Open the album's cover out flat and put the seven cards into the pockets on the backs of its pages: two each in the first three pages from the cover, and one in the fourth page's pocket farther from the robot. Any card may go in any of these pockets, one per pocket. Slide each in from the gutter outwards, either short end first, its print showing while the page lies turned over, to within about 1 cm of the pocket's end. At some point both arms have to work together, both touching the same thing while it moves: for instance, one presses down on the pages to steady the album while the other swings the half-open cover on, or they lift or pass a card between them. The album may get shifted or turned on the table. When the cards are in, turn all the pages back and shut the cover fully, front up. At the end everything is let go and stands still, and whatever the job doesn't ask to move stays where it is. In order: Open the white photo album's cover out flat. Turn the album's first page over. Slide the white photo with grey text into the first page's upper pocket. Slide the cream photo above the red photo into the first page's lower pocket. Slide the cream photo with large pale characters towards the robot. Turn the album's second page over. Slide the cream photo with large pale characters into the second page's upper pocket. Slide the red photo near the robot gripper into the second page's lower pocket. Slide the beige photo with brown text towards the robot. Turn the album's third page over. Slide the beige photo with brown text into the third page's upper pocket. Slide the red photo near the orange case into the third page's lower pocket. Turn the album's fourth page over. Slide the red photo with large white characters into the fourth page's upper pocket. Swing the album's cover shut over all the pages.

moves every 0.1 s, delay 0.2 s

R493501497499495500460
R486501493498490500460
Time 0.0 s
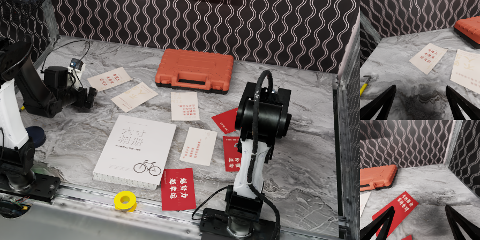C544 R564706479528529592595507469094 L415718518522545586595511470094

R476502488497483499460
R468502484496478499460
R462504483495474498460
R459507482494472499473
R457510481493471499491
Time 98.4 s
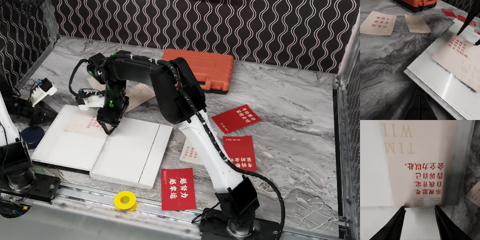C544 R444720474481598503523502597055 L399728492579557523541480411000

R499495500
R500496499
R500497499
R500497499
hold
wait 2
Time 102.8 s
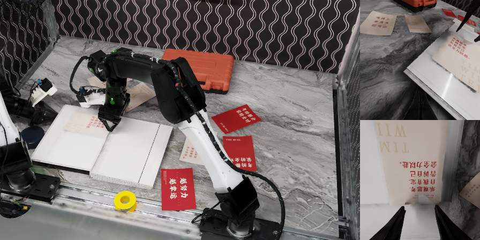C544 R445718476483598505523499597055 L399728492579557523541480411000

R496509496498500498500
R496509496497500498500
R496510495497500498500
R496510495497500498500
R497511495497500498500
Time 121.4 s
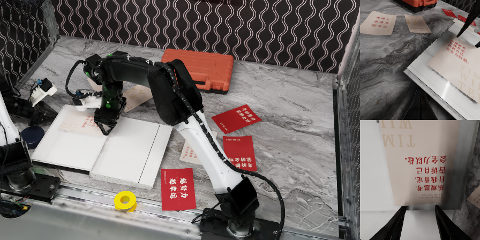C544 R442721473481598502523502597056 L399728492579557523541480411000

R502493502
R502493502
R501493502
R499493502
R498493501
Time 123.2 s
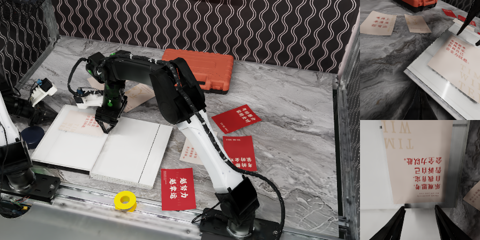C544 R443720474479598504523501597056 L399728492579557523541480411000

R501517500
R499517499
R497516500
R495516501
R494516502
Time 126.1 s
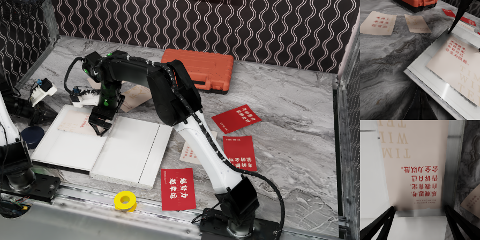C544 R439720476476597506522500597092 L399728492579557523541480411000

R506446498502511512500 L494501501
R507443501502519510500 L488503503
R519459496501523507500 L480501505
R532477490499525505500 L473498506
R534492490499521502500 L477497503
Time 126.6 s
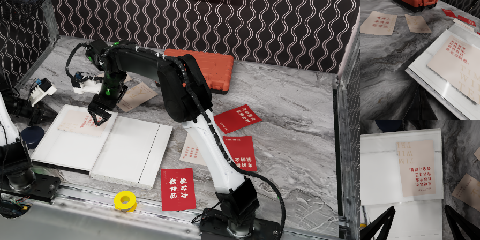C544 R440703475467594511533501594092 L397728493579556524541480411000

R534494495501522503500 L484484499
R533494499504523504500 L490473495498503501500
R531496499504521504500 L492470495497502501500
R531494500505522504500 L499463499499501503500
R530494501506523505500 L508460500498501505500
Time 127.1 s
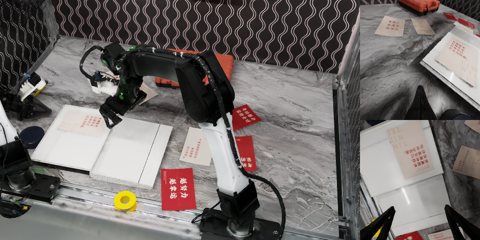C544 R456704466471595515555504583092 L390722496580555525541480411000

R528496501505521504500 L510465501498501505500
R527496501504520504500 L521476506497500507500
R524496504505520504500 L529490510496499508500
R526499501504521503500 L537498514496498510500
R520498503504517502500 L525502513497496509500
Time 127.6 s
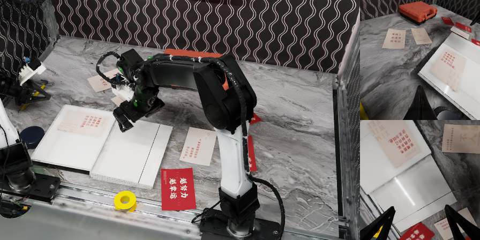C544 R466705462472593523572504570092 L396709497577559523540483410000

R520498503504517503500 L522504517499494510500
R522499503505517503500 L523505521500493510500
R527501499504519502500 L531505523500494512500
R520498502504516502500 L523503521502494510500
R519499503505517502500 L521503524503492510500
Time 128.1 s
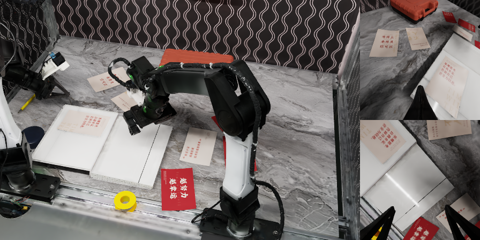C544 R475707459476593529583504555092 L411710500572567518540482410000

R522501503505518502500 L522504526503492511500
R527504499504520502500 L530505528504493512500
R522500502504516502500 L523503525504494510500
R521500503505517502500 L521504530505492510500
R522501502505518502500 L524506534505492510500
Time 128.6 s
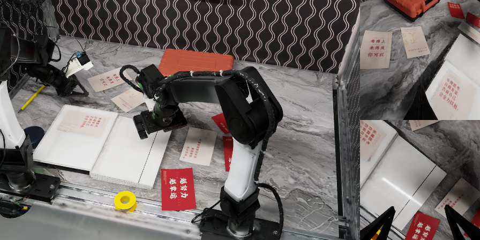C544 R482709456481592533592505540092 L425712503564575517542484411000

R527505499505520501500 L531507535505492511500
R522502502504516501500 L525504531506494509500
R522502503505517501500 L523505532506492509500
R523503502505518501500 L525507533506492509500
R528507498505520501500 L532510535506492510500
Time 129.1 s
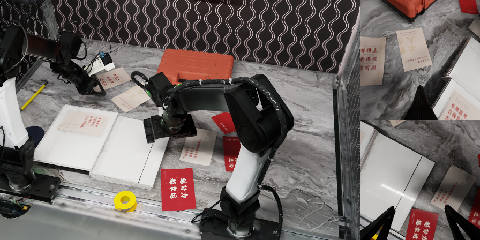C544 R489711454485591538597505524092 L436716508556581518546487412000

R523504501504517500500 L527506530506494508500
R525505501505518500500 L525507530506493508500
R527506500505520500500 L526507532506493508500
R530509497505520500500 L527509531506493508500
R531508498505521500500 L522512524505495507500
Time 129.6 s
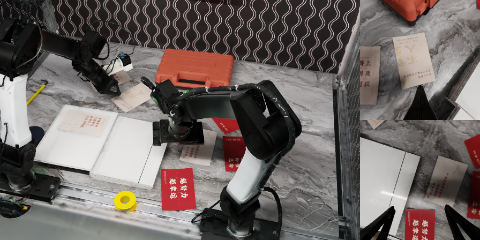C544 R497714451492591541600506507093 L448721515547586519550492414000

R528507500506521500500 L512512518505495506500
R526507500506519500500 L505511518505495504500
R523505501505517500500 L504509518505495503500
R517502503505513500500 L505504518506496502500
R513502505505510499500 L506499518507497501500
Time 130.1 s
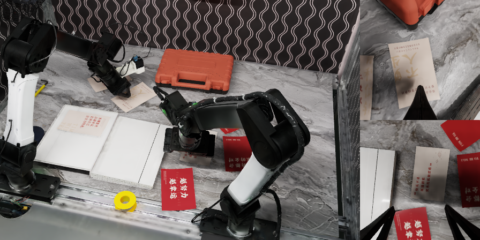C544 R506719447500590543599506487093 L453727516541589519552494415000

R511504505504508499500 L506496518508498500500
R511507504504507499500 L505495518508498500500
R511508504504506499500 L505495518507498500500
R510508504503506498500 L504496515506498500500
R510507504503506498500 L503498510504499500500
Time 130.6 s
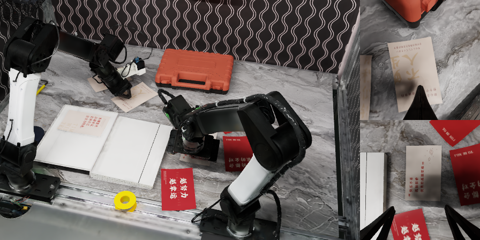C544 R508721447502590544598507480093 L454727519540589521554497416000

R509505505503506498500 L501500504
R509505504503505498500
R509503504502504497500
R508502504502504497500
R508502504502504497500
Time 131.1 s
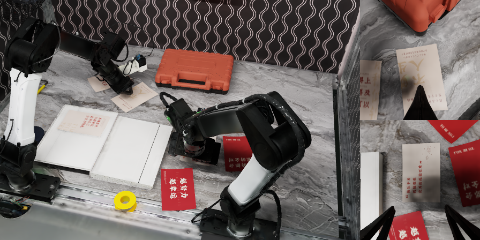C544 R508723447502589545597508478093 L455727521539588525555500416000

R508502504502504497500
R507501503502503498500
R505501502
R503501500
hold
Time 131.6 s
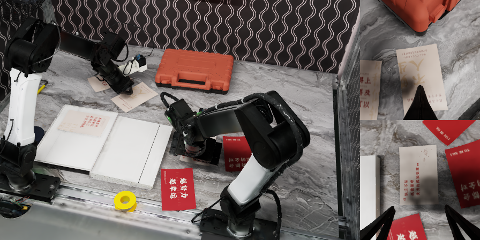C544 R510723448506588546597507475093 L455727521539588525555500416000

hold
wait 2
R499502500
R498505500
R498508500
R498510500500501500500
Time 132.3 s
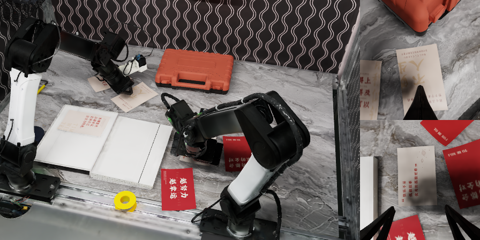C544 R510724448506588547597507475093 L455727521539588525555500416000

R498508500
R497507501
R497507501
R497507501
R497506500
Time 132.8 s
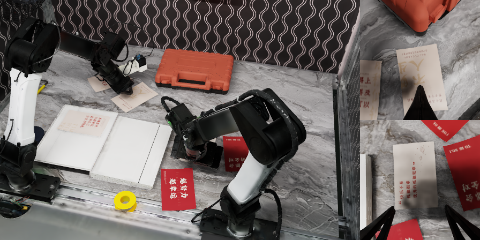C544 R511727448507588547596507473093 L455726521539588525555500416000

R496504501
R497504500
R497504499
R498505499
R497505500
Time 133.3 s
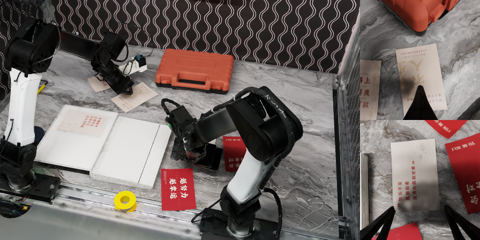C544 R511729448507588547596507473093 L455727521539589525554500416000

R497505499
R497504500
R498504499
R498504498
R500500500500500500500
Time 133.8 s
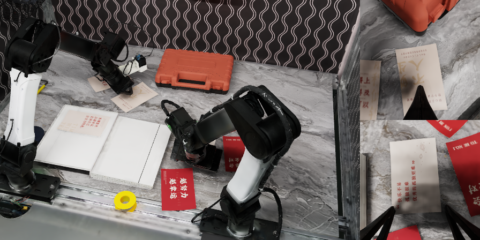C544 R511730449507588548596507472093 L455727521539589525554500416000

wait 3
R496500498
R493501497498499499500
R492501498
R491501499497499500500
R490500500
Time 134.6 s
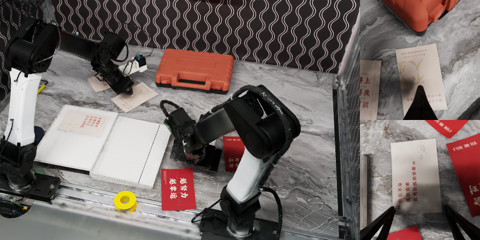C544 R510730449509587548596506473093 L455727521539589525554500416000

R488499500498500502500
R487500500498501502500
R487500500498502502500
R490500500498502501500
R491500500498502500500
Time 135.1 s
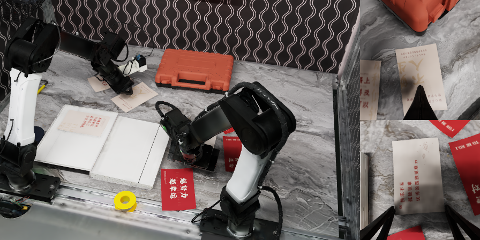C544 R508730449510587548596505471093 L455727521539589525554500416000

R491501500498502499500
R492501500497502499500
R492501500497502499500
R493501499497502499500
R492502499498502498500
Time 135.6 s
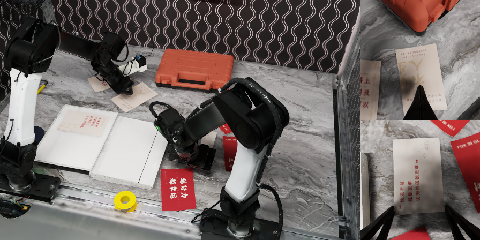C544 R507730450514588546595502468093 L455727521539589525554500416000

R493502499498502498500
R493503499498501498500
R495503499497501499500
R496504498497501499500
R496504497497500498500
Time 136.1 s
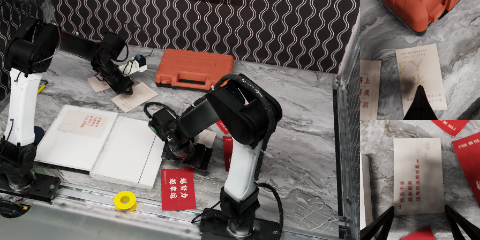C544 R505730450517587546594500465093 L455727521539589525554500416000

R497504496497500498500
R498504496496499499500
R499504495496499499500
R499504495496499499500
R499504495496499499500
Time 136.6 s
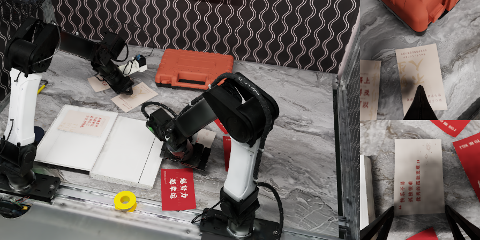C544 R504730451518587546593500464093 L455727521539589525554500416000

R499504495496499499500
R499504495496499499500
R500504495496499499500
R500504495497499499495
R500504495497499499495
R501504495497499499495
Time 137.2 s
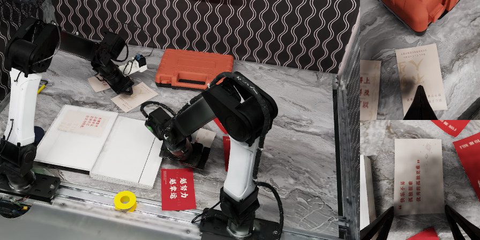C544 R504730451518587546593500464091 L455727521539589525554500416000

R501504495497499499495
R501504495497499499495
R501504495497499499509
R501504495
R501504495
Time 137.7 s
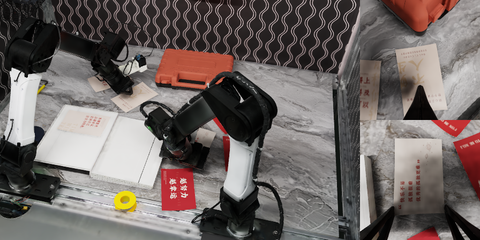C544 R504730451518587545593499464091 L455727521539589525554500416000

R501505495
R501504495
R501505495
R501505495
R501504495
R501504495
R501499495500499499500 L501504501500500500540
R501495495503499498500 L502507501500500500540
R502487495504499497500 L502510502500501500538
R503481496504499497500 L503508502501501499513
R505476499505501498500 L504506503502501499507
